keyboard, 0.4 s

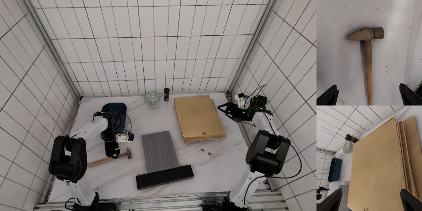R 375 742 590, -59 51 62, 69 72 6, 91. L -237 838 396, 4 99 -15, 27 -15 -95, 91. Camera 919, 0 76 65, 100 0 0

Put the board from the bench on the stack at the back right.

R> d2
